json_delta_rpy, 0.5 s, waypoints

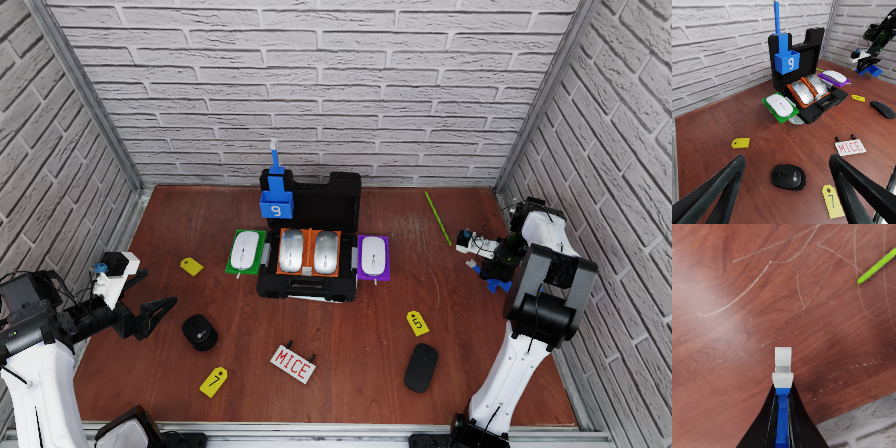R 391 -435 63, 10 18 -98, 85 -52 -1, 10. L 239 292 244, 72 -57 -41, -63 -78 -1, 91. Camera -119 -43 881, 63 -1 -77, 0 -100 2

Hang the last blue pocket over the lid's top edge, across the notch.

{"right": {"position": {"x": -6.0, "y": 0.6, "z": 18.0}, "rotation": {"roll": -0.3, "pitch": 0.0, "yaw": -0.1}, "grip": 0.00}, "left": {"grip": 1.00}}
